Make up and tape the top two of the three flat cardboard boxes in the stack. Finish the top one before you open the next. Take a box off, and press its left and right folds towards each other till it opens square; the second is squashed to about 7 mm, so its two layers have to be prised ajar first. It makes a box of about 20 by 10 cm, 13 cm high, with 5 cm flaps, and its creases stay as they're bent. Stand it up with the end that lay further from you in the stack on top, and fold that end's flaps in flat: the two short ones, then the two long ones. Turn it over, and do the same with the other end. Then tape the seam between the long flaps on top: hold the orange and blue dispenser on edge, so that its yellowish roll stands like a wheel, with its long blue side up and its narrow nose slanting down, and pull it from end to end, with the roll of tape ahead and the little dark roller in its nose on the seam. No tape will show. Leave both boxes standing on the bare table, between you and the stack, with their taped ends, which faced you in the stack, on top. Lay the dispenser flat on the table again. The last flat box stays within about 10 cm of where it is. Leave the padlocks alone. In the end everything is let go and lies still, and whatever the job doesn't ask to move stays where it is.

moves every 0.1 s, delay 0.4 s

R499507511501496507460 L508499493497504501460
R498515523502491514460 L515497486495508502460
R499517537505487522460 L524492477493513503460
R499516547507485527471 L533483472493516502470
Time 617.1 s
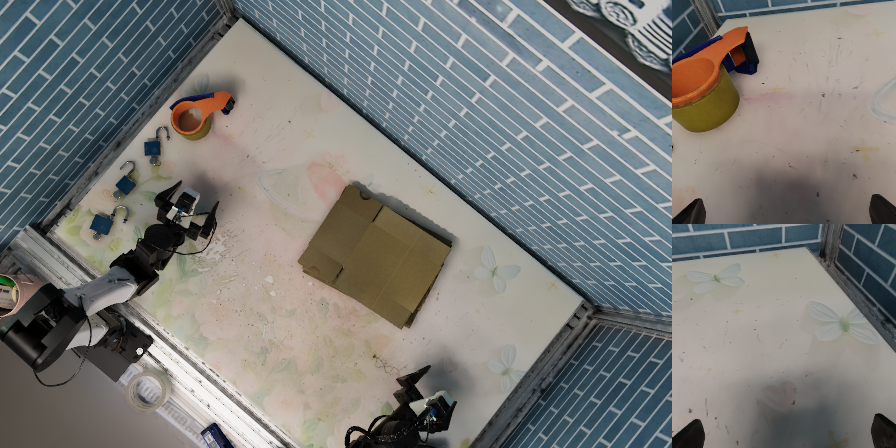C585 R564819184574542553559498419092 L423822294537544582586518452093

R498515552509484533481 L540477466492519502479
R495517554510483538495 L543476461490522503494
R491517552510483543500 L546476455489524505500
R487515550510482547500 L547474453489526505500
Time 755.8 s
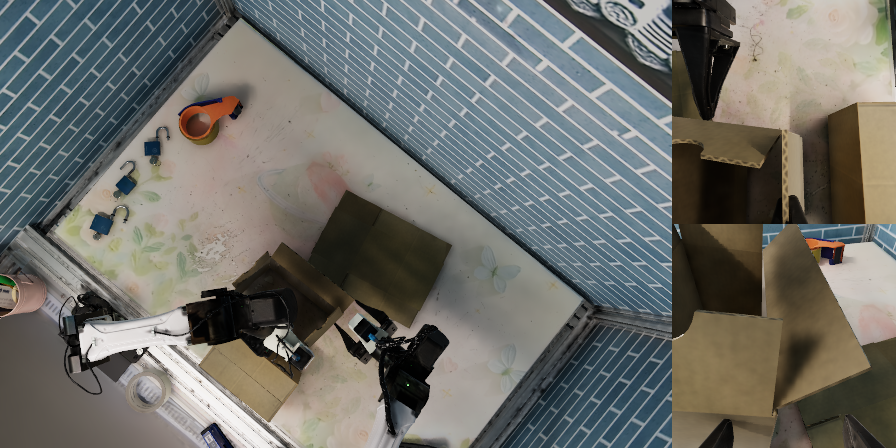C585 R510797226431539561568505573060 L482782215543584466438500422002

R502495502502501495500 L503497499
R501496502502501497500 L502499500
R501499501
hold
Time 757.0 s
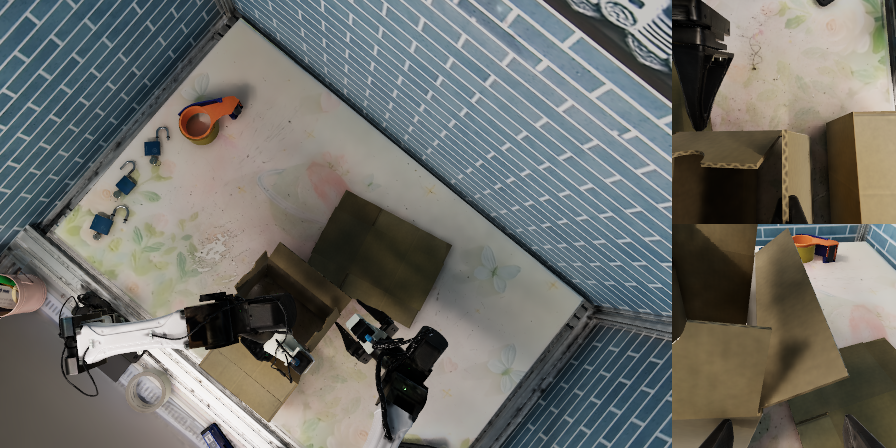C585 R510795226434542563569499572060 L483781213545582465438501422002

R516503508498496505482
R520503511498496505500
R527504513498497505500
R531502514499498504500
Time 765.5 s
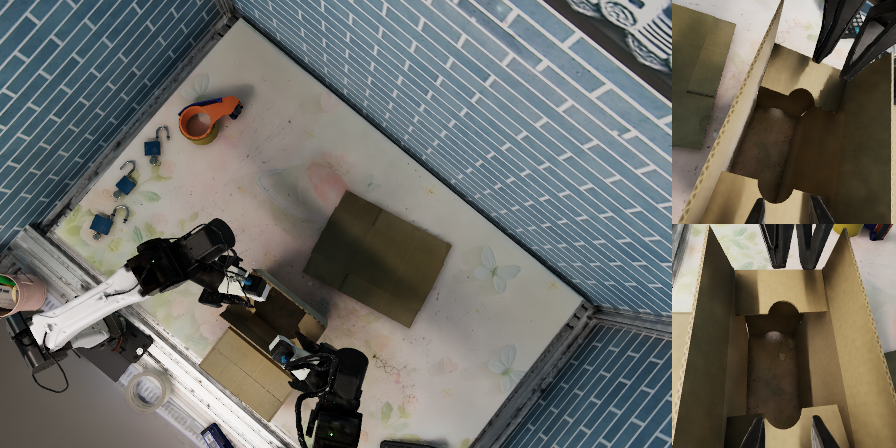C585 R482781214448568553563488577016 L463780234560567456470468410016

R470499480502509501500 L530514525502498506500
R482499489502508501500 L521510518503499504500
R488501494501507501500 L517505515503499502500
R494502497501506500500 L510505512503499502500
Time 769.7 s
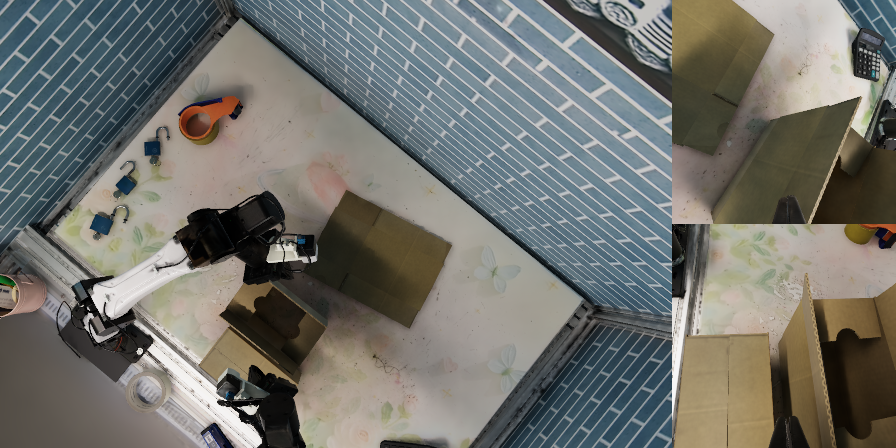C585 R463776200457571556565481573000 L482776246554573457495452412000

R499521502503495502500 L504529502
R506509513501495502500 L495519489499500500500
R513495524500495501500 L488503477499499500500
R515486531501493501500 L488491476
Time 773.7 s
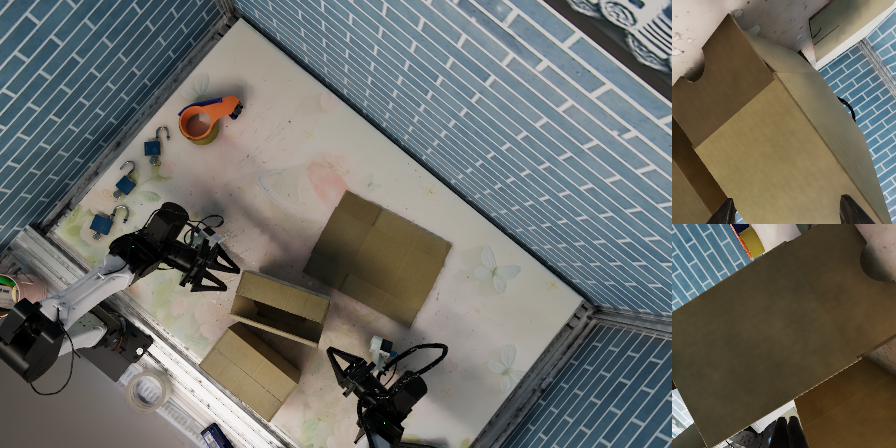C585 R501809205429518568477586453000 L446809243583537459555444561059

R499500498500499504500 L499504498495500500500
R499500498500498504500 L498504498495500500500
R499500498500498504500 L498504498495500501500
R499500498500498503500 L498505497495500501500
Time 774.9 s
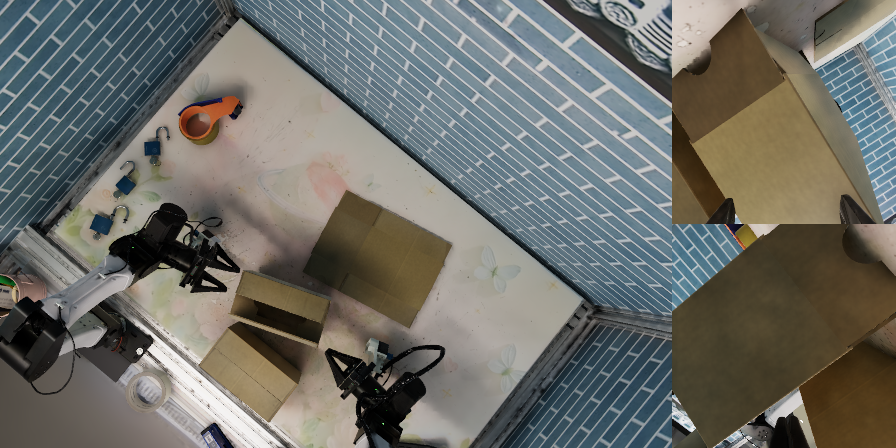C585 R500810204427515567469581449000 L446809243584535459554449567059

hold
R506499505507499487500 L500502505509504500460
R511499509513498474500 L501504510518508500460
R512490512521494462500 L502498514526512497460
R508487509524492456500 L502492516531514495479
R505486504525489454500 L499489514533515494493
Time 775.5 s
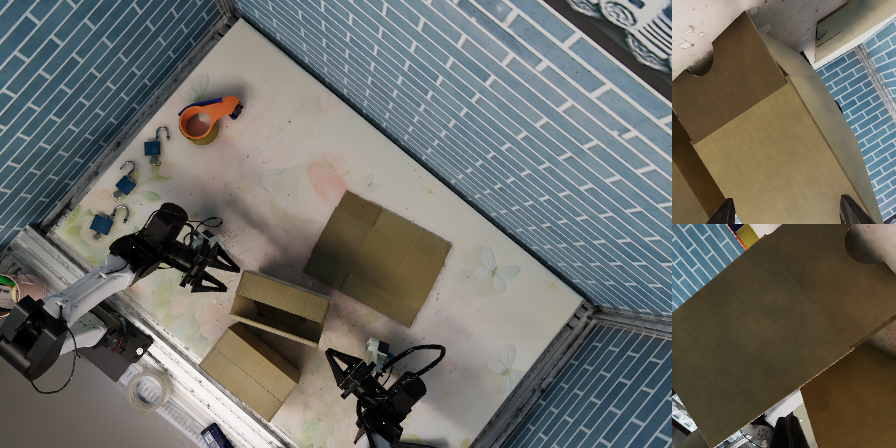C585 R500810204427515567470581450000 L446810243584535459554449567050

R504486500524487454500 L497490512534516494500
R502484498524483454500 L495489510533517495500
R500484495523481454500 L494489509533518495500
R496483490523478455500 L493487508533519494500
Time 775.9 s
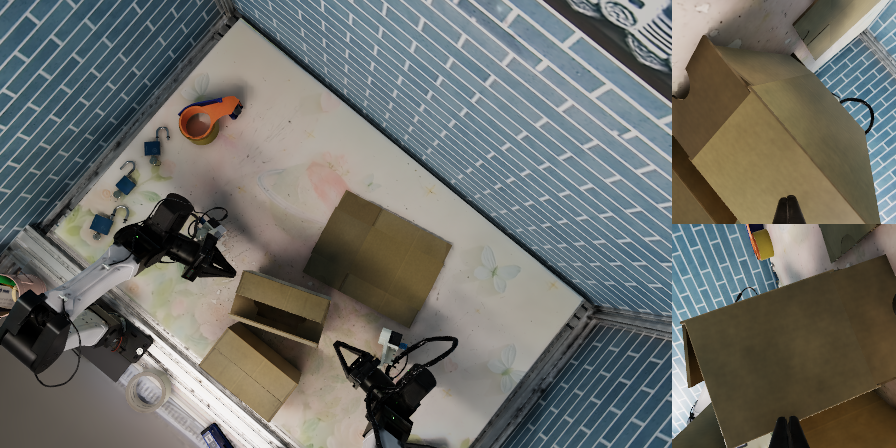C585 R505805209430522568501595470000 L448807247582539457557433548000

R493484486522476456500 L492486507533520494500
R491481482521473457500 L490485505532521494500
R490478479521471457500 L489484504532522494500
R488476475521469459500 L488484502531523494500
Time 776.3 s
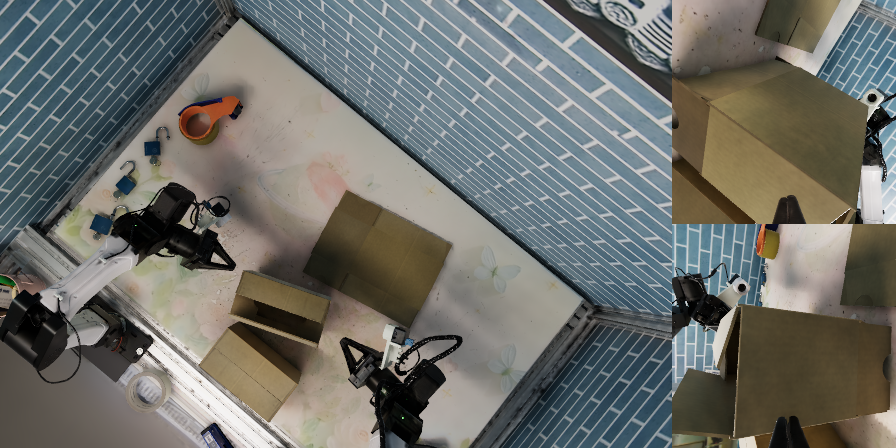C585 R508797211433534566545589500000 L448802251579544457554417516000

R486476471521467460500 L486483500530524494500
R484475468520465463500 L486482498529524494500
R483475466518465465500 L485482497528524494500
R483477470515469469500 L490485497526523495500
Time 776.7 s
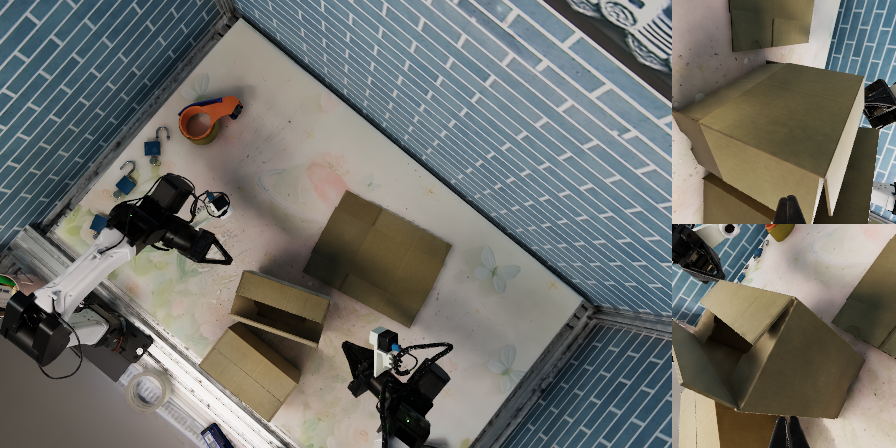C585 R509790210434546560573560534000 L447795253576549457545413480000

R484481474512474473500 L494487497524521497500
R476488484508483476500 L513493499524520498500
R469494494506491478500 L530496501526519499500
R459497503503500482500 L546501497523517502500
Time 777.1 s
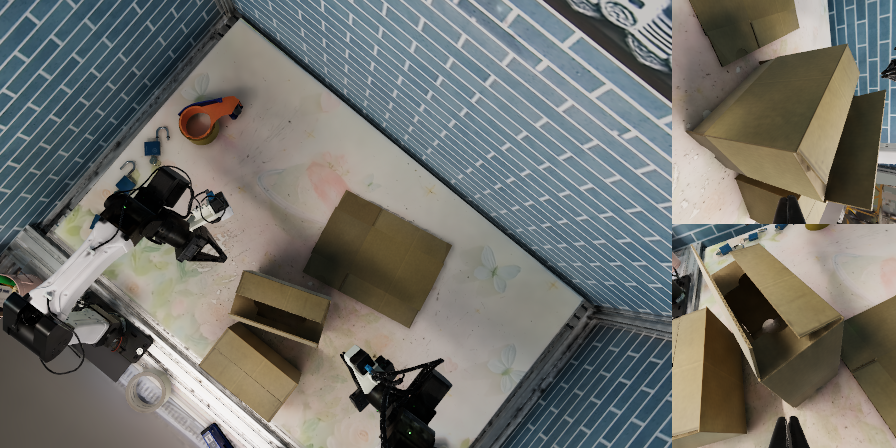C585 R507781205436556553572518567000 L446788255572553455528419449000

R458499510501507486500 L553505497520514504500
R462501514500511489500 L553507498518511505500
R465502516500513490500 L552508499516510505500
R471505514499513492500 L542508498514509505500
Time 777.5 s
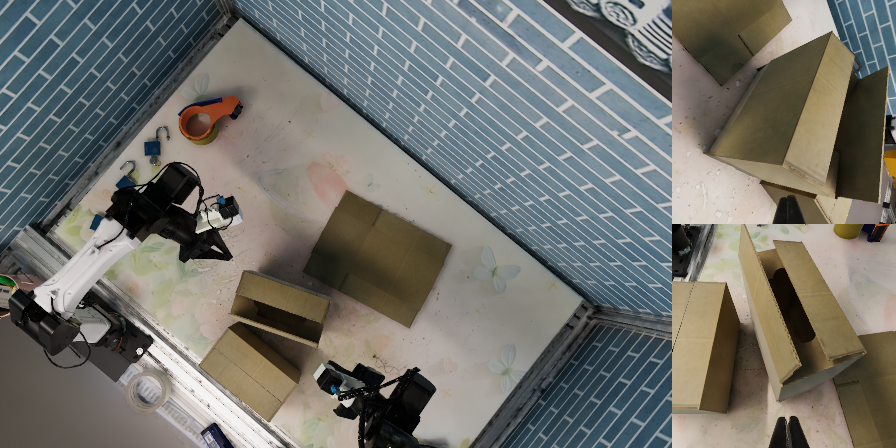C585 R499775202440564549558492581000 L452785255566559454513431429000

R476505512499512493500 L534506497512508506500
R485507511499511494500 L523504497509506505500
R490509510498509495500 L518501497508505503500
R493507507499507497500 L511495497508504501500
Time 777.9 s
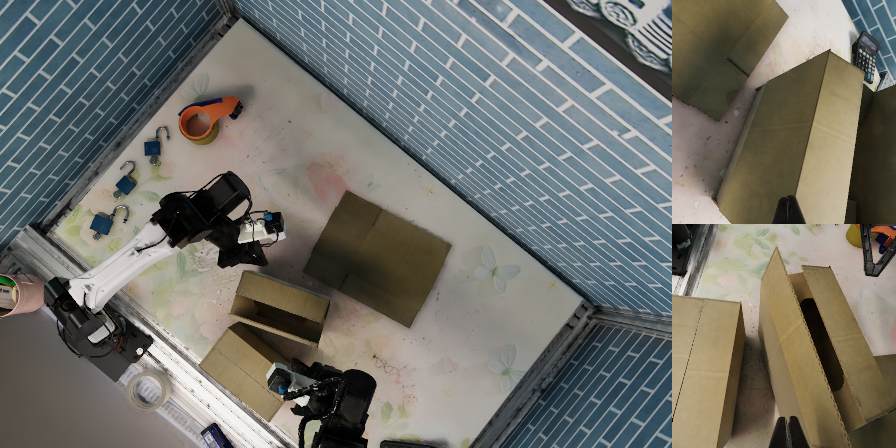C585 R482774204447569550555484582000 L470787252558567453502441419000

R494504505500506498500 L509488497508503499500
R496504504500505499500 L505488497507503499500
R497503503500505499500 L502492498506502499500
R499502502500504499500 L500498499505502501500
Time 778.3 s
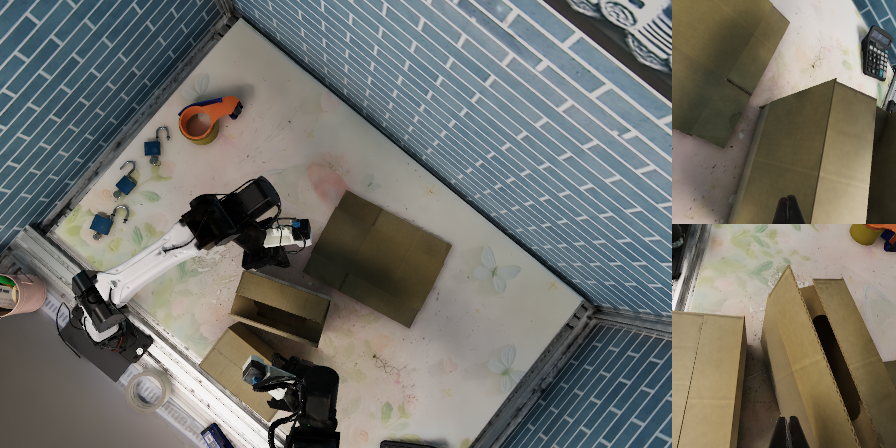C585 R474776207451572550557482580000 L479788252554570454498446416000

R500502502500504499500 L500500499504502501500
R501502501500504499500 L500500499504502501500
R502502501500504499500 L500500499504501501500
R502502501500504499500 L500500499504501501500
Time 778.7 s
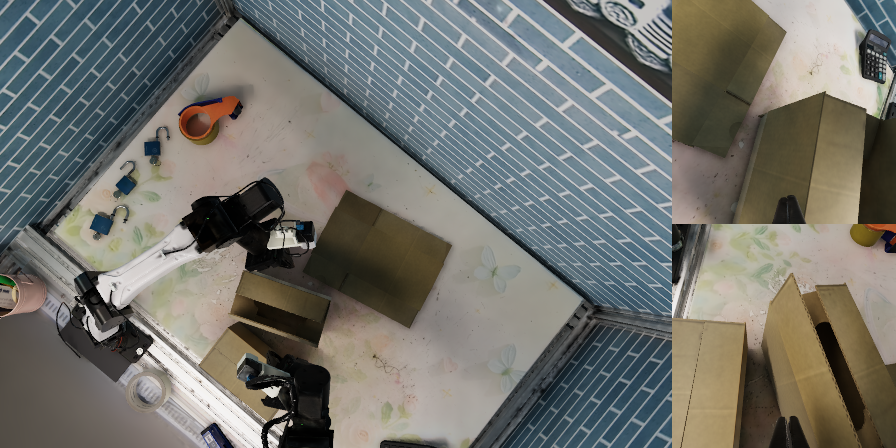C585 R472776207452572550557482580000 L481785251556570455495449414000

R501502501500504499500 L500500499503501501500
R501502501500504499500
hold
R502498500
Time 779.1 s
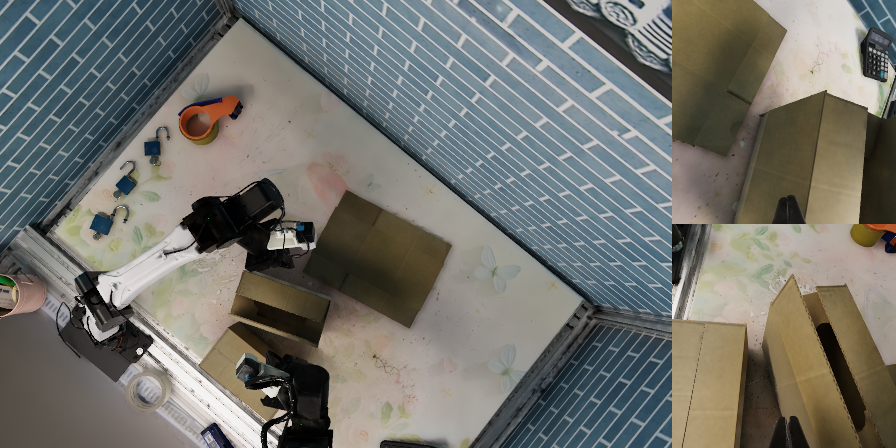C585 R471776207452572550558483580000 L481785251555571455495450414000

R501497500
hold
hold
hold
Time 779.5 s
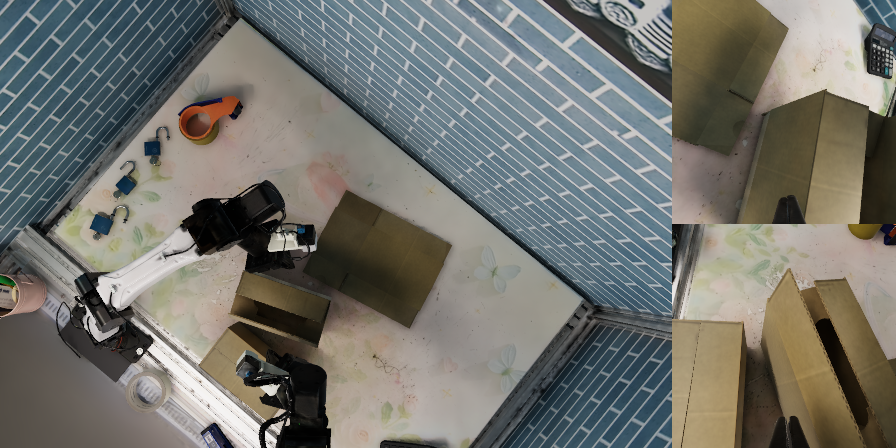C585 R472777208454573551560483578000 L481785251554572457494452412000

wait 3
R499502502 L502498499501499497500
R499504505501499500500 L504497498503498494500
R498513509500499500500 L506506494503498494500
R497522513498500500500 L507507490503498493500
R497526514 L508504488504498493500
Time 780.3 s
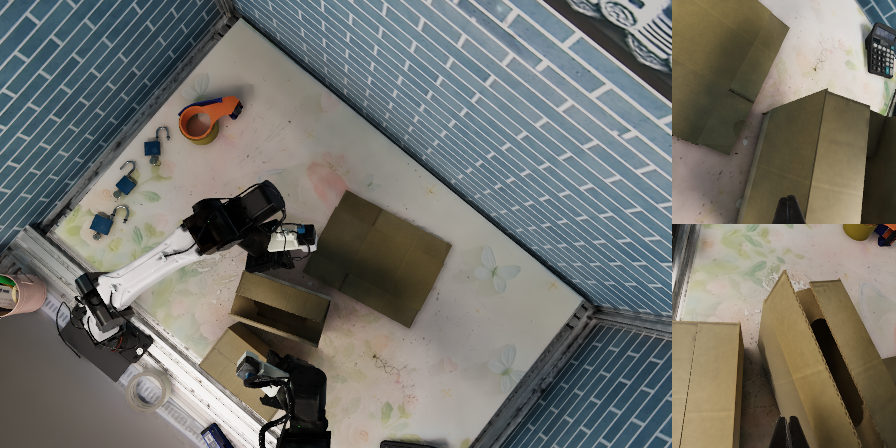C585 R472777208455572552561482577000 L481785251554572457494452412000

R497525514497500500500 L508504489503498493500
R499512514500500500500 L505504490502498496500
R500498516 L502504489501498498500
R503495516 L502498491502499498500
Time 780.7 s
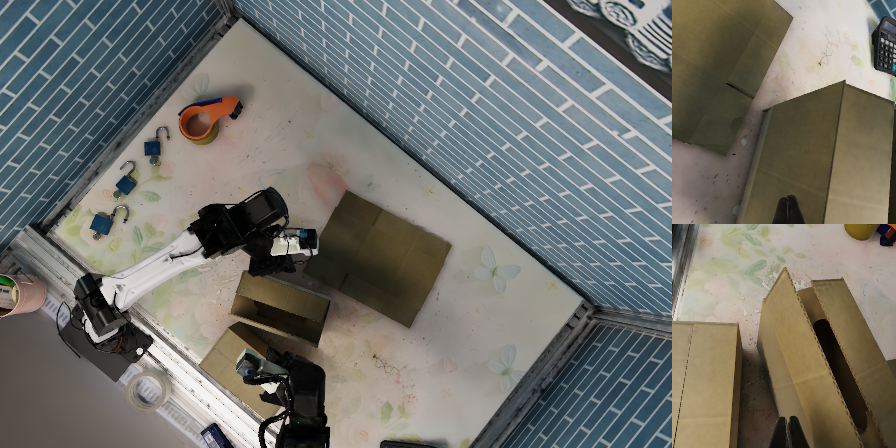C585 R471780209454572552560482578000 L482793248553572456495451413000

R505494517502501500500 L501492492502500497500
R505495516503500499500 L501487495503500496500
R505495516503499499500 L500487497503500496500
R505496520503498500500 L499487497502500496500
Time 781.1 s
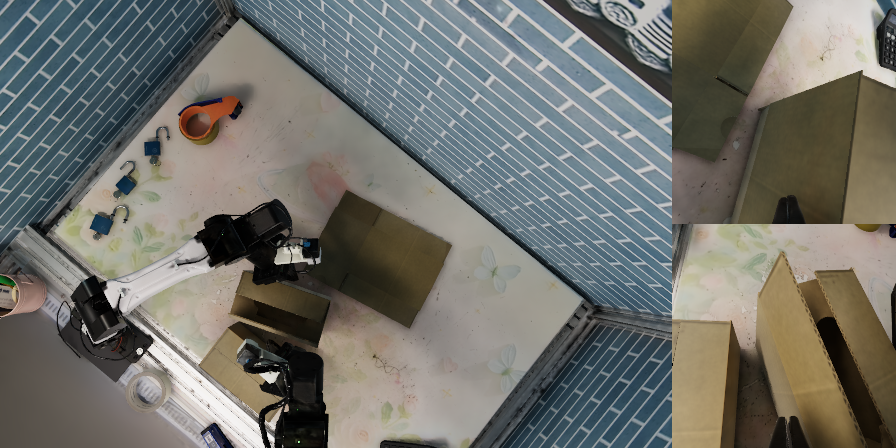C585 R471785212454573550560483578000 L482800244552573455496450414000

R505497525504497502500 L499487498502500496500
R505501525504497502500 L499487498502499496500
R507504525504498502500 L499487498502499496500
R507511519502498501500 L499487498502499496500
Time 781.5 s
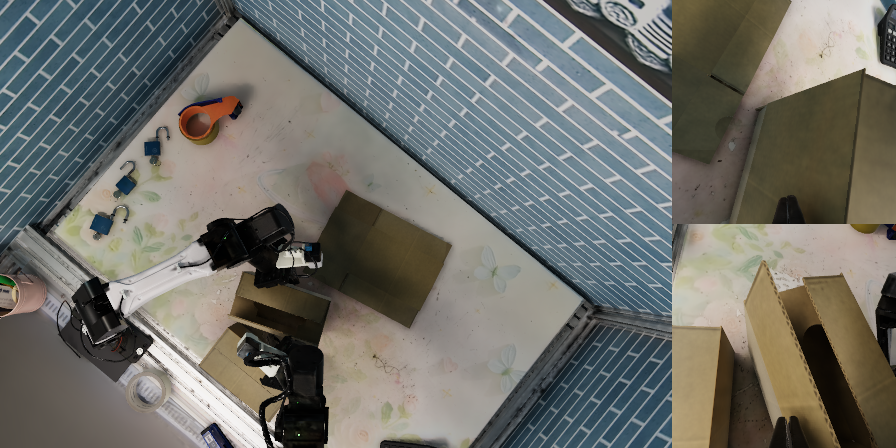C585 R471785215454573550560483578000 L483800243551573455496450414000

R506518514501498501500 L499487498502500497500
R505519509 L499492498
R503521505499499501500 L497499498500500501500
R503516502 L492489502498501501500
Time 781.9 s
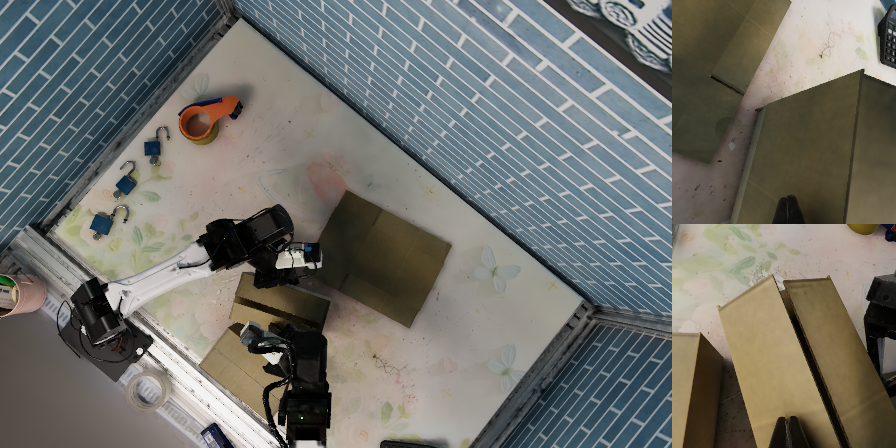C585 R471788221453573550559484579000 L483800242552573456496450413000

R503514500497499501500 L486476505497502501500
R503510498495499501500 L482464510497502500500
R503506497494499500500 L482456514498501498500
R505503496494499500500 L480471504499499499500
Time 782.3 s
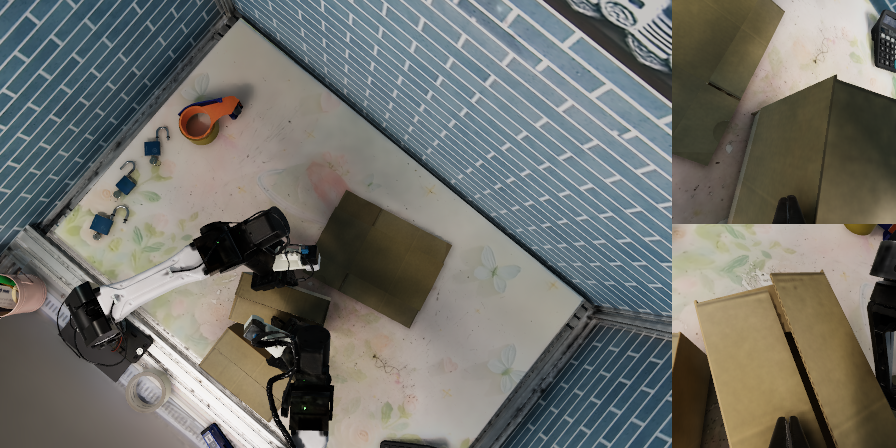C585 R472791223453571552559482579000 L482796242554572457494452413000

R506499495494499500500 L478489490499499500500
R508494495495499501500 L474499475
R509490496497499501500 L475503470
R510483495500499501500 L486505479
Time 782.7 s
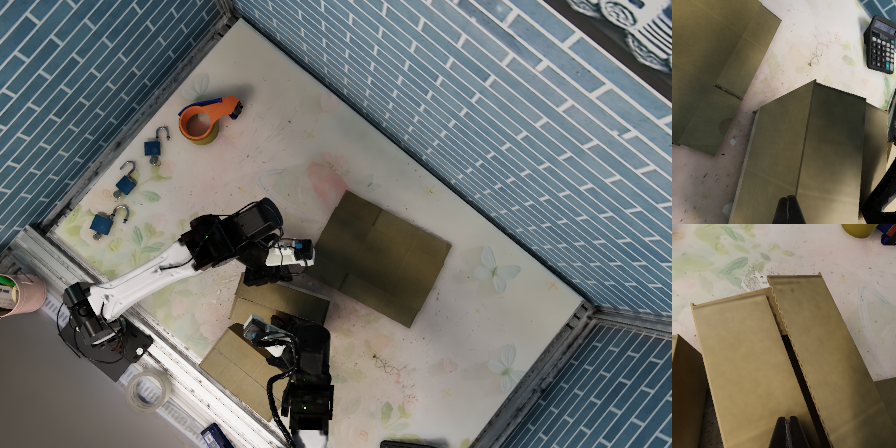C585 R472791223452571552559482579000 L480787245555572458493453412000

R510478492502498501500 L494508491
R510478492503498501500 L501513501
R511478493503498501500 L502518503
R508480495503498501500 L501518503
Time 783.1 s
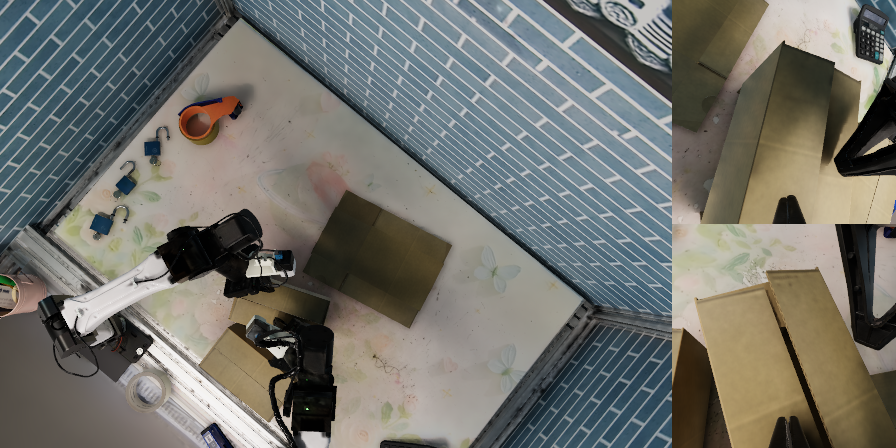C585 R474789222453573550559484579000 L470785237554572457494452412000

R506484496502498501500 L500516503500500500500
R503488496502497501500 L499510502500500501500
R501489495501497501500 L498507500
R507491493 L493492503
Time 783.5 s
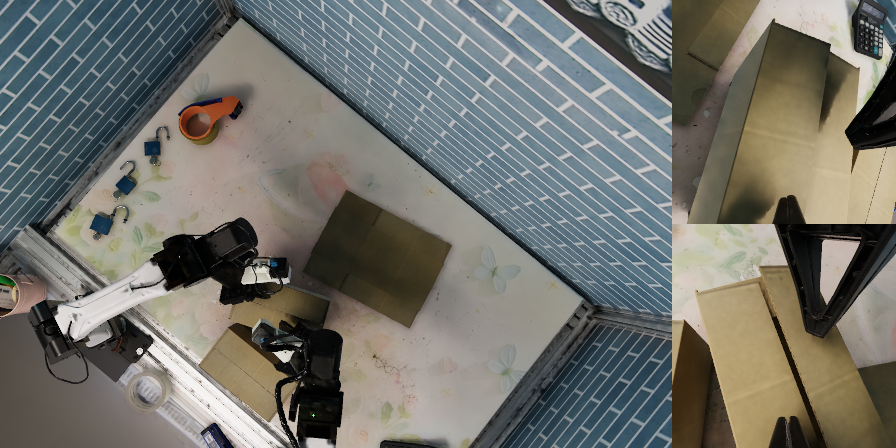C585 R477786221454573551560483579000 L469789235554572456494452413000

R512492491500498501500 L489479505
R515492492501499500500 L489475505
R513491494501500500500 L492475506
R507490496 L493485505
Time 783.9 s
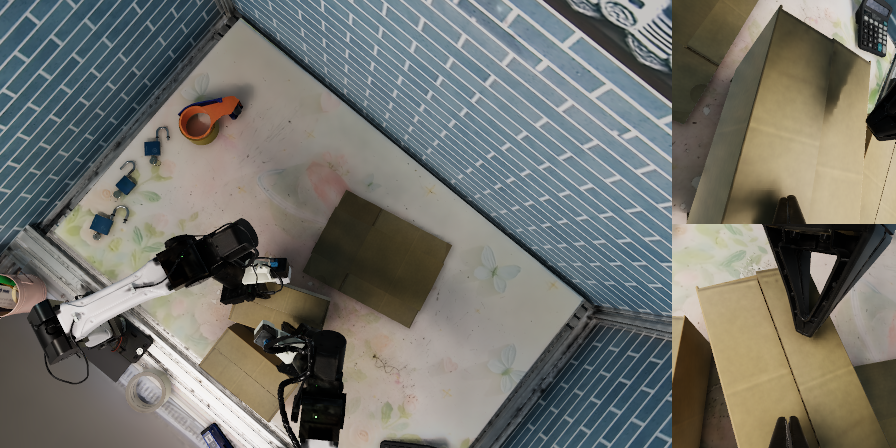C585 R478785221454573550559483579000 L468791235554572456494451413000

R505490497 L494494504
R503490498 L496498504
R503490498 L498498505
R502489499 L499497506
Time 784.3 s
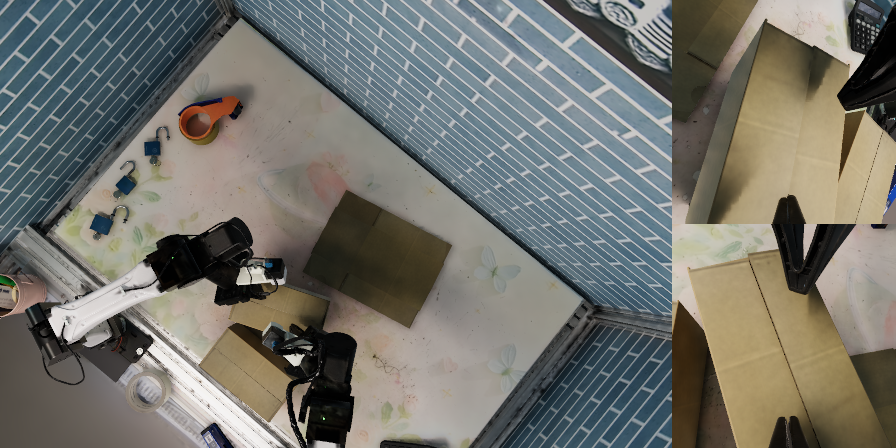C585 R482786219455574551560483578000 L467785235554572457493452412000

R502490499 L500498505
R501490499 L501502502
R501491498 L501504500
R501492498 L502504500
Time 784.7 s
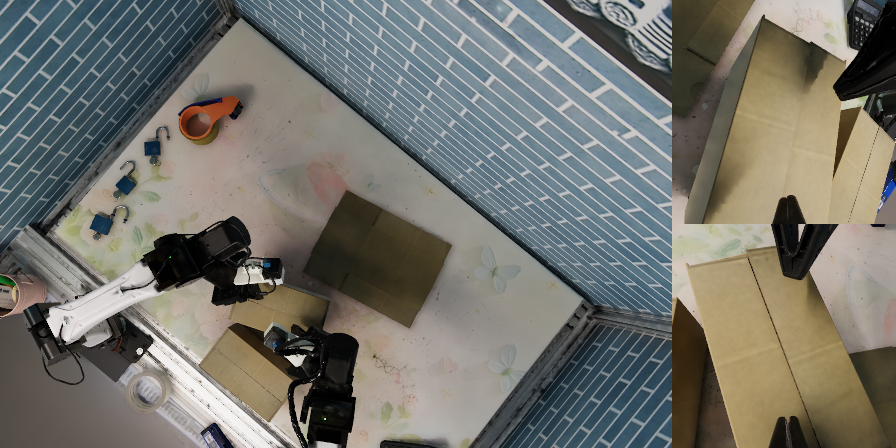C585 R483786219455574551560483578000 L466784235554572457494452412000

R500495498 L502504500
R499497499 L502502500
hold
hold
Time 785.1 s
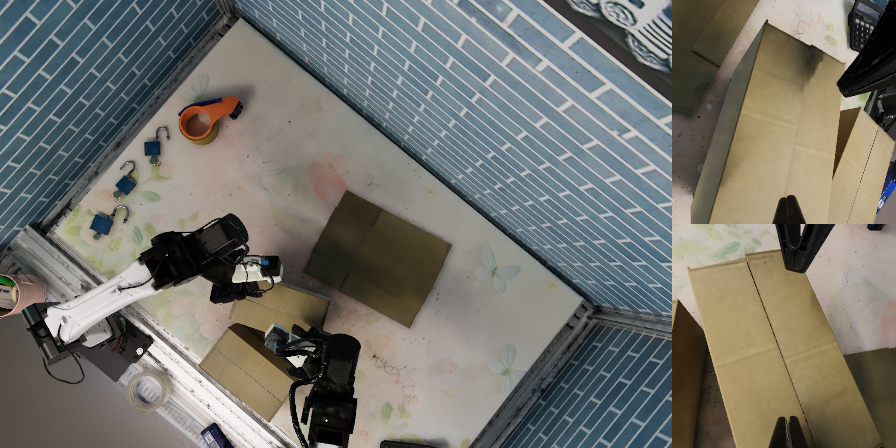C585 R484784219455573551560482578000 L465783236554572457494452412000

hold
hold
R503505500495505509500 L497502499493493501500
R506509500490509518500 L493504499485487502500
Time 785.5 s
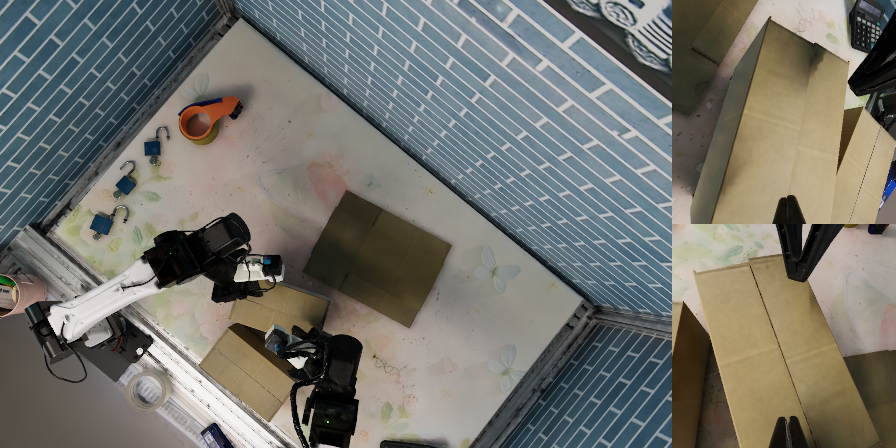C585 R483783219454573551559483579000 L466784237553573457494452412000

R515509498485515527500 L484504500477479504500
R521510497482518533500 L476498501473474505500
R526510496480520538500 L471489500471471504500
R527507495480522541500 L469486500470470504500
R527510493478523543500 L468490500468469505500
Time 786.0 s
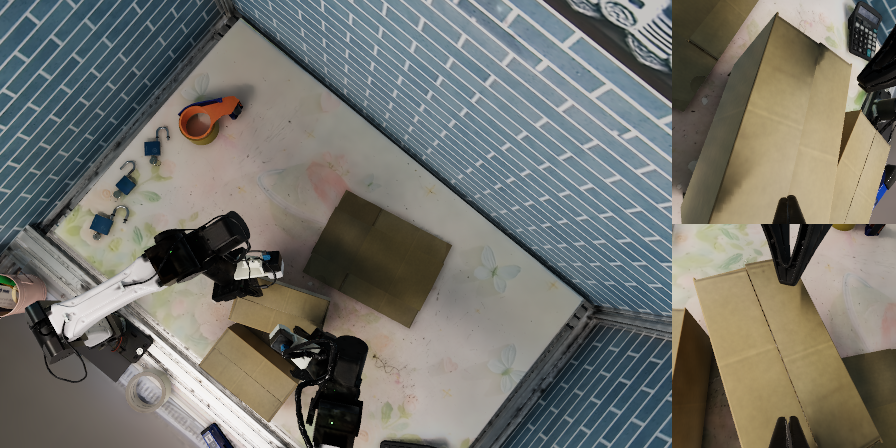C585 R485782219450570551564489576000 L464786237554571454502445417000

R526514491476523544500 L468494501467468506500
R526518496477523545500 L473498503467468506500
R527520501478523545500 L477501505467468505500
R521525507477523545500 L489508508469470504500
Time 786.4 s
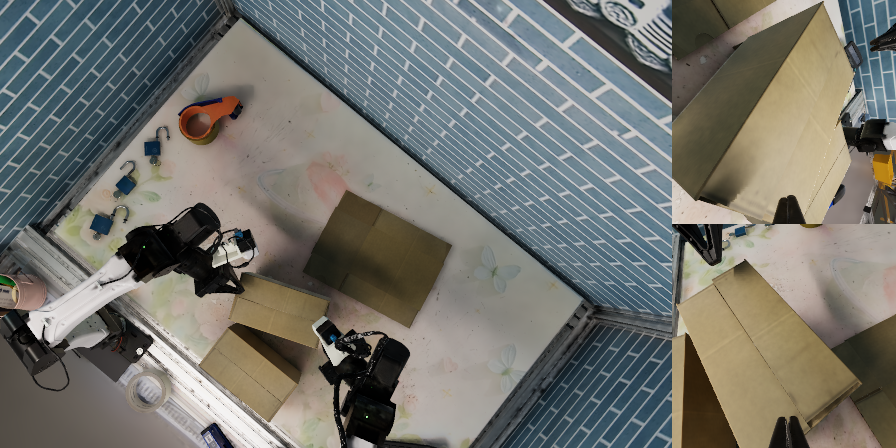C585 R497783218441560555578522559000 L454786238563562454529425440000

R517528513477523544500 L498516510470471504500
R508535513475521546500 L507522510471473503500
R504538512473520547500 L510525510471473503500
R502538507472517548500 L509523507470475502540
